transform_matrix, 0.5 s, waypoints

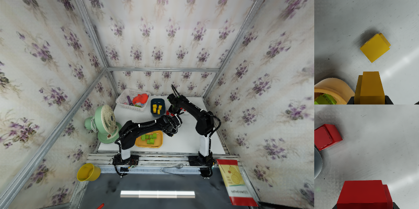R 377 -101 126, 19 -2 -98, -49 -87 -8, 42. L 191 -41 118, 20 -15 -97, -63 -78 -1, 23. Camera -148 66 854, 66 -1 -75, 1 -100 2
right matrix: 0.851 -0.489 0.193 0.377 -0.494 -0.869 -0.023 -0.101 0.179 -0.075 -0.981 0.126; gripper: 0.042
left matrix: 0.753 -0.626 0.203 0.191 -0.607 -0.780 -0.151 -0.041 0.253 -0.010 -0.967 0.118; gripper: 0.023

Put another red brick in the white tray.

right matrix: 0.902 -0.314 0.298 0.501 -0.328 -0.945 -0.004 -0.168 0.283 -0.094 -0.955 0.128; gripper: 0.000
left matrix: 0.353 -0.911 0.211 0.342 -0.870 -0.403 -0.284 -0.014 0.344 -0.083 -0.935 0.147; gripper: 0.000
